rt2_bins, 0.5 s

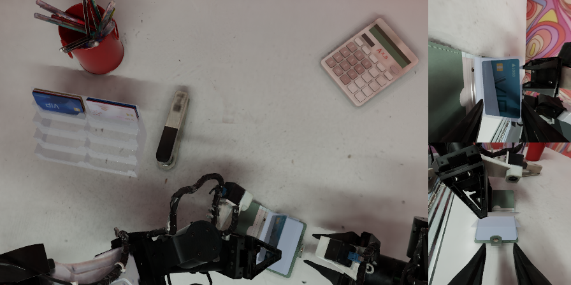R 183 -166 57, 16 82 -55, 98 -20 -2, 43. L 167 -80 44, 17 -85 -50, -8 -52 85, 54. Camera 158 -5 817, 23 6 -97, 18 -98 -1

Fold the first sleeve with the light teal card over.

0 128 128 128 128 128 128 131 129 128 128 128 128 128 132
